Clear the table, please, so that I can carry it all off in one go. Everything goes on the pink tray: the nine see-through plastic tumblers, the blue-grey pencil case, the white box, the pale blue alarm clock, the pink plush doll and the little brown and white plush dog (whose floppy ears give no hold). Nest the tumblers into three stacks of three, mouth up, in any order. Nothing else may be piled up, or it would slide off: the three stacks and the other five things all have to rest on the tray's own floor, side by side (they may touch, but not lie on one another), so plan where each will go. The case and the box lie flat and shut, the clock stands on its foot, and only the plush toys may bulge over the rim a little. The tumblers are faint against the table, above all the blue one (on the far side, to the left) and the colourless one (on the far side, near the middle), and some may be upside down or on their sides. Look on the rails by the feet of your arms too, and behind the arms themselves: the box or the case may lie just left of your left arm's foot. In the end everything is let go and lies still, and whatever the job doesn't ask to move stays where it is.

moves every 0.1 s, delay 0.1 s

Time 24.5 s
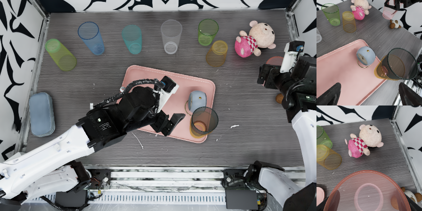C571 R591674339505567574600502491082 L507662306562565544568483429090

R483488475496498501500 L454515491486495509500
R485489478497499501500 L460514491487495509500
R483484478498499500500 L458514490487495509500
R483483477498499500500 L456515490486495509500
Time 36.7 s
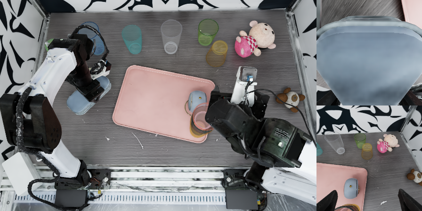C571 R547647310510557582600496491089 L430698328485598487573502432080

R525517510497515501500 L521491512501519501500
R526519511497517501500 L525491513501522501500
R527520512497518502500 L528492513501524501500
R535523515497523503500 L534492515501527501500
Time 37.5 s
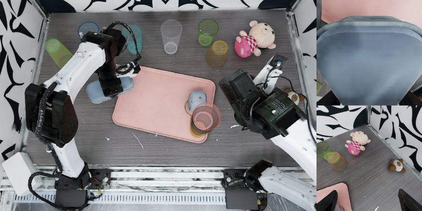C571 R569655320544561566584499446089 L450697335482598495536502407080

R533528511501525504500 L536493517501527501500
R533530509501526504500 L536494517501526501500
R532531508501526504500 L535494515501525501500
R533533507502526503500 L532495514502522501500
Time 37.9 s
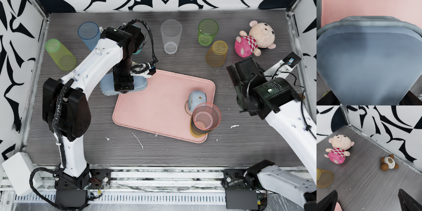C571 R580662325558563552566501425089 L462697339482598500512502401080

R533533505502526502500 L529495514502519501500
R533535503502526502500 L524496512502516501500
R533536501502526502500 L521497513502514501500
R522526499502519501500 L513496508502511501500
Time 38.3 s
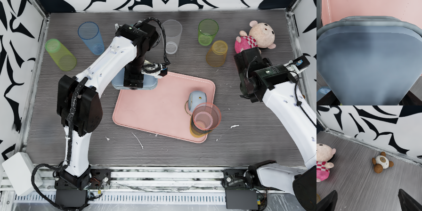C571 R591672328568565534542504409089 L471698343483598504496503400080

R521526498501518500500 L512497508502510501500
R523529498501519500500 L513498509502511501500
R522526497500516500500 L513497509503509501500
R523527498500517500500 L514499509503509501500
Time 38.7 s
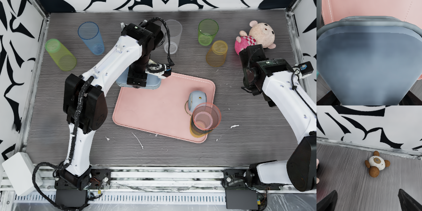C571 R599680329572566520523505403089 L474699345483598505489503401080

R523527498500517500500 L515499508502509501500
R522527498499515500500 L514498510503509500500
R523530498498514500500 L513499509503508500500
R522528500499512501500 L512500507502507500500
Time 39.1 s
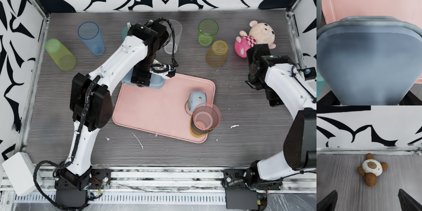C571 R607689329574567507506505400089 L478701347483598506484503401080

R522528501499512501500 L512499509503507500500
R517524500499509501500 L511498508503506500500
R512520499499505501500 L509498506503505500500
R508517497 L508498506503504500500
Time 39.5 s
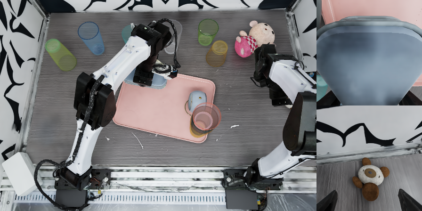C571 R615696330575567498493505400089 L480703348483598506481503402080

R507517496497501501500 L508498506503504500500
R506519493495500501500 L508498506503504500500
R505521490493499501500 L508497506503504500500
R504520489493499501500 L508496506503504500500
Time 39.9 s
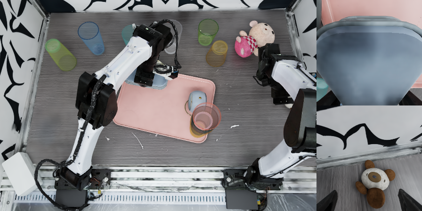C571 R618698332575566499491509401089 L480704348483598506480502402080

R504519489493499501500 L507496506504504499500
R504518490493498501500 L507497505503503500500
R503518489492498501500 L506497505503503500500
R501515489493498501500 L506497504503503500500
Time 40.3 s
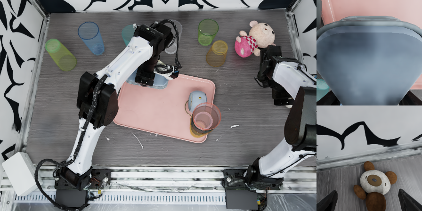C571 R620701331575566499491509401089 L481705349483598506480502402080

R499513489493499502500 L506495504503503500500
R498511489493499502500 L506495505504503499500
R498511489493499502500 L506495505504503499500
R498511489493499501500 L506495505504503500500
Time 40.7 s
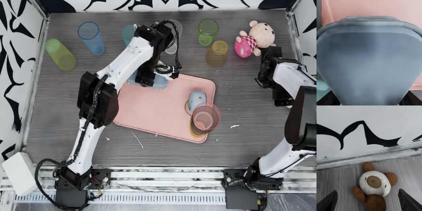C571 R620701331575566498491508401089 L481705349483598506480502402080

R498511489493499501500 L505495504503503500500
R498510490494499501500 L504495503502502500500
R498506493496499501500 L502495504
R499502496 L500497503
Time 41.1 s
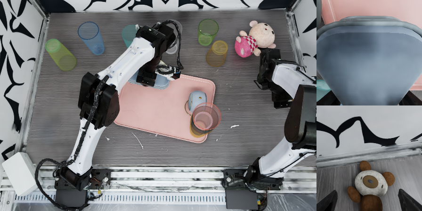C571 R620704329574567496491504400089 L483705349483598508478504403080

R499501498
hold
hold
hold
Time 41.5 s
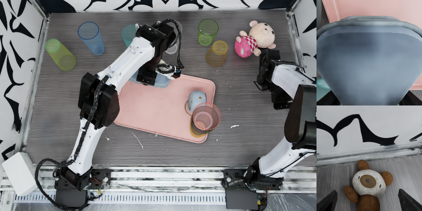C571 R620704329574567496492502400089 L483704350483598509477505403080

hold
R503505501 L498507501500500499500
R506512502 L498513503500500498500
R509517503 L498517503
R510520503 L499517502
R509516504 L499513502
R508512505503499500500 L499512501
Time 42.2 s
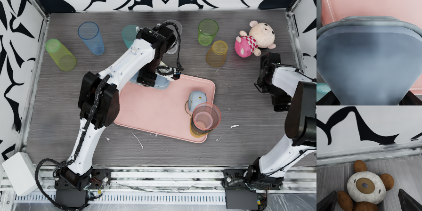C571 R622709327574567494492500400089 L483708350484598509476505403080

R507510506504499499500 L498511501500499498500
R506509505503500499500 L498510501
R505509505 L498508500
R505508505 L498507500
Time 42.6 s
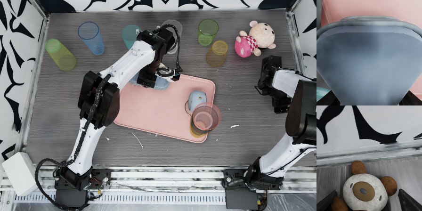C571 R623712327574567495492501400089 L482711351484598510476506403080

R506507503 L499506499
R505506502 L499503499
R505505502 L499502499
R503504503 L498502498
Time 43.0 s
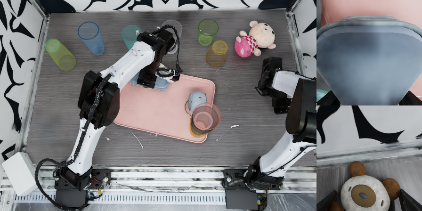C571 R624714327574567495492501400089 L482712351484598510476506403080

R503503503 L498502498
R502502503
R502502503
R502502503
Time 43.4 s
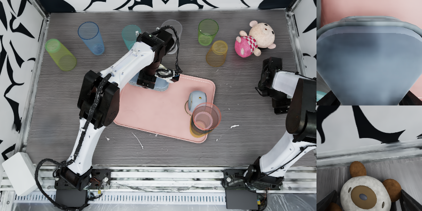C571 R624715327574567495492501400089 L482713350484598510477506403080

R502502503
R502501502
R502500502
R501499502
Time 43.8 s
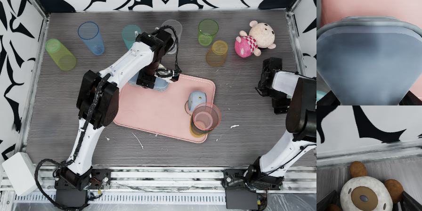C571 R625715328574567495492502400089 L482713350485598510477506403080

hold
R500499501499500500494 L501499499499500500514
R500499501499500500494 L501500499499500500511
R500499501499500500488 L501499500499500500508
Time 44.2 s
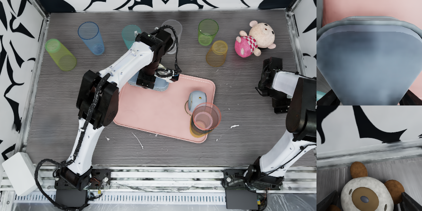C571 R625715328574567495492502400085 L482713350486599509477506403086

R500498502500500500488 L500499500
R500497502500500500488 L499492495498501502500
R500498502500500500488 L498485492497501503500
R500499500500500500488 L498475491497501503500
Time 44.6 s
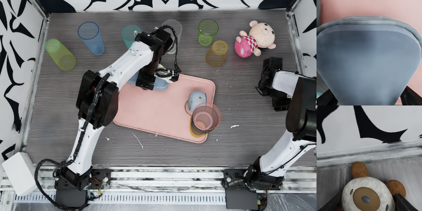C571 R625715328574567496492502400068 L482712349485599507478504403089

R500500500500500500488 L498469491497501503500
R499492493497501501488 L502463497500500501500
R498483487495502501488 L505460503503499499500
R488473490496502501494 L498466503507493496500
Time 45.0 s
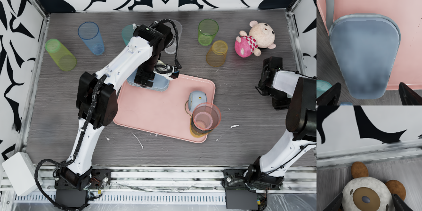C571 R625715327574567494492500400061 L482703349485599507478504403089

R478464496500502500494 L489474500510488495500
R468463505503499499494 L478484489510485494500
R460468510503495499504 L473482489514482492500
R461474508502494500500 L473483492516482491500
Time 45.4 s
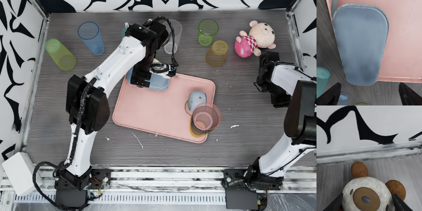C571 R619707328573568493493498400061 L477697345487599509486507401089

R463477506501492500500 L476486495516482491500
R462476507501490500500 L478491496516482491500
R462476508501488500500 L479494495514483492500
R460476509501487501500 L479495494515483492500
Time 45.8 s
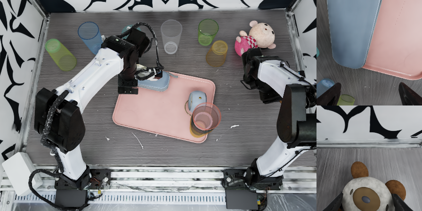C571 R606702332574567501504497400061 L466694338490598517503517402089

R460476508500486501500 L479493495516483491500
R462478507500486501500 L480494496516484492500
R461478507499485501500 L479493497516483492500
R460479507498484501500 L480494498517482491500
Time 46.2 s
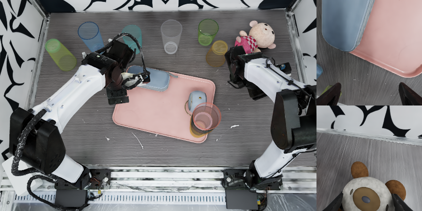C571 R593697336573568512519497402061 L457694332493597524519525405089

R463480506497484501500 L481495498516483492500
R462479506497483502500 L479494497516483492500
R461479506496482502500 L479494498517483492500
R465480506497484502500 L480495499515484493500
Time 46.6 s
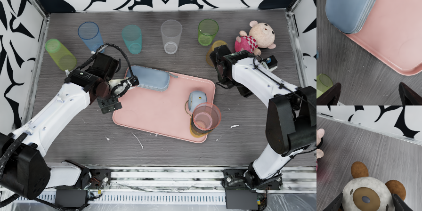C571 R581694339570568522536494407061 L450694326495594533535533412089

R462480507497483501500 L479495498515484493500
R461481506497482501500 L478495497516483493500
R465483505497483501500 L479496497515484493500
R462484505497482501500 L479495496515484493500
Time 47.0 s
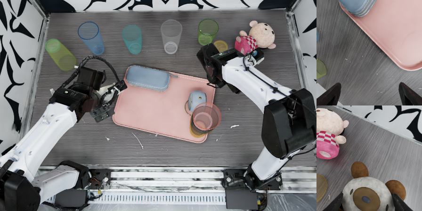C571 R569689342564570532552492415061 L442694321495591541549538422089

R461484506497481501500 L477495496515483493500
R463484506497483501500 L479496496514484494500
R461485507498482502500 L478497494513484494500
R459487507498481502500 L477497493514483494500
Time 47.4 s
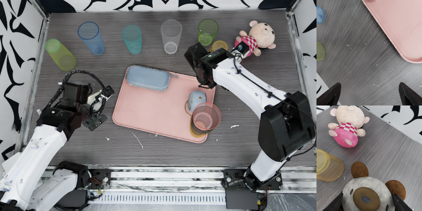C571 R558685344558571541566490425061 L434694316493587549562542434089

R462491505498483501500 L478497494512484495500
R457491506499482502500 L478497491512484494500
R454492508500481503500 L476497490511484494500
R458494508501482503500 L478500489509485494500
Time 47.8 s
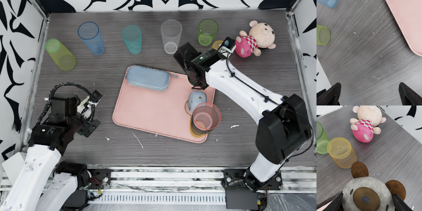C571 R547682345550572548578488438061 L426694311489582556574544449089

R455494508501481503500 L479500486508486494500
R452494508502481504500 L479500485508486494500
R454493508503482505500 L481502485506488494500
R450494507504481506500 L481502484505488494500
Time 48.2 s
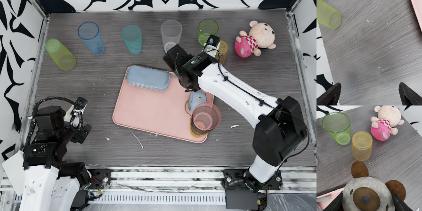C571 R536681346540573556587488453061 L418694305483578560584544467089

R448494506504481506500 L481501484505489494500
R451494506505482506500 L482500486505491495500
R448495504505481506500 L481499485506492495500
R446496504506481507500 L480498485506492495500
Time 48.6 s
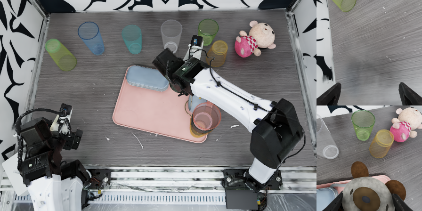C571 R524680346528573563595490469061 L409695298477577560591539485089

R451497503506482507500 L483497487506494496500
R448500500505482507500 L482497487505494496500
R448503497505481507500 L479496485506493496500
R452505496505482507500 L479495487505493497500
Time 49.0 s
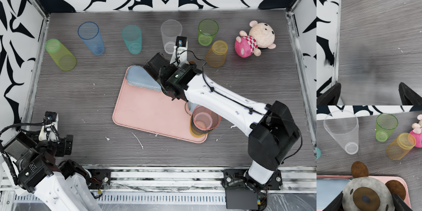C571 R511679346514571569599495485061 L401695291471577557594534502089

R450508493505481507500 L478495485505493497500
R449508492505481507500 L477492484505494497500
R450507493505482507500 L474490483505493498500
R448509490504482507500 L473488481506493499500
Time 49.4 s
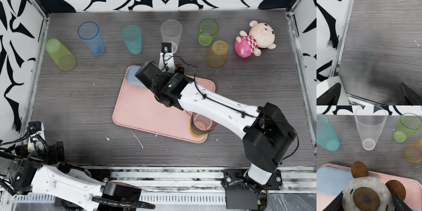C571 R500682343501570572600497502061 L393697282467579552594525522089

R448510489504481507500 L474489479506493500500
R451510488504482507500 L475490478506492500500
R451512486504482507500 L474492476506493500500
R451513486503483507500 L474493474506492500500
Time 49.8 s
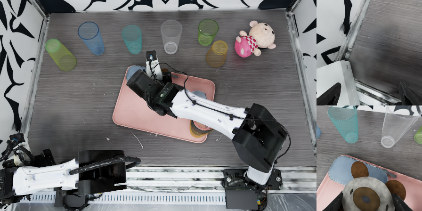C571 R488687339489569571598497518061 L386697273465580549591517537089

R451513486503484507500 L473494471506491500500
R453514486503485507500 L471496471505491501500
R456512488503486507500 L470498472505492502500
R460510490503488507500 L470499474504492503500
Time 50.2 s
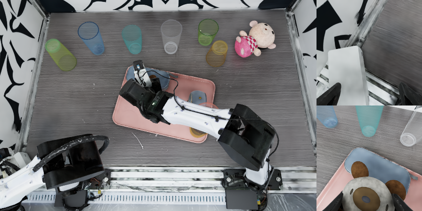C571 R478694335479569569595497531061 L379697263463580547586509551089

R464506491502489507500 L472499477503493504500
R470501493502491508500 L477498484502496505500
R474499495503493508500 L480498490502497505500
R476498497503495509500 L483500495503498504500
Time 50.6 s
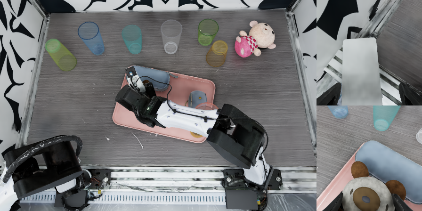C571 R473700333475570567592497539061 L374700256462580546581505558089

R478501497503496508500 L485502497503498503500
R480503496502496507500 L486501498503498503500
R481502496502497507500 L487502499503497503500
R482500496502497507500 L488502500503497502500
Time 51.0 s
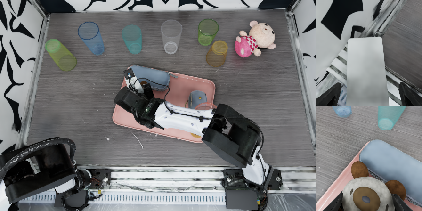C571 R470703333473570567592497540061 L372701255461580546580505559089

R482500496502497507500 L489504500504497501500
R482499496502497507500 L491505502504497500500
R483497496502497507500 L493504502504498500500
R484494497502497507500 L495502503503499501500
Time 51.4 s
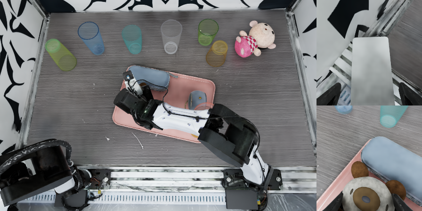C571 R470705332473570566591497541061 L370702254459579545578505562089

R485492497502498507500 L496501503503499501500
R485492498502498508500 L497501504503500501500
R485492498502498507500 L497501504504500501500
R485492498502498507500 L497501504503500501500
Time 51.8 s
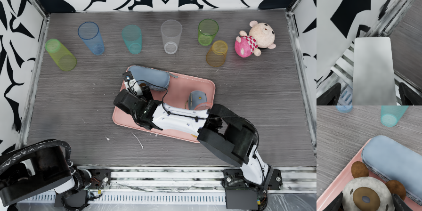C571 R469706332473570566591497541061 L369702254459579545578505562089

R487493498502498507500 L498501504503500501500
R490494499501498506500 L498500503
R494496500501499504500 L499500502
hold
